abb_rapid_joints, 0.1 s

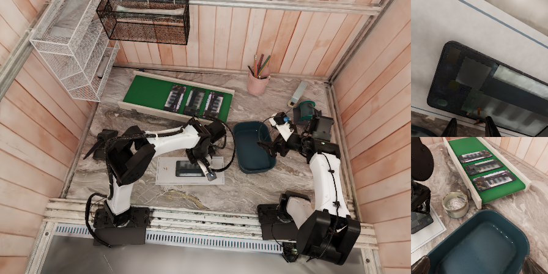R joints -16 55 39 -40 -52 -49, 247 -238 186, 55 67 -51, 77 -64 -2, 92. L joints -54 115 78 -52 0 103, 218 6 30, 2 -1 -100, -39 92 -2, 28. Camera -151 0 942, 46 -2 -89, -3 -100 0
T_ROB_R: MoveAbsJ [-16.3,54.7,38.9,-40.2,-52.1,-48.6], vmax, fine, tool0;
T_ROB_R: g_MoveTo 92.3;
T_ROB_L: MoveAbsJ [-54.3,114.5,78.4,-52.1,0.0,103.0], vmax, fine, tool0;
T_ROB_L: g_MoveTo 28.0;

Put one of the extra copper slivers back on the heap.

T_ROB_R: g_MoveTo 93.1;
T_ROB_L: MoveAbsJ [-52.2,106.4,77.9,-55.9,0.6,97.0], vmax, fine, tool0;
T_ROB_L: g_MoveTo 47.7;
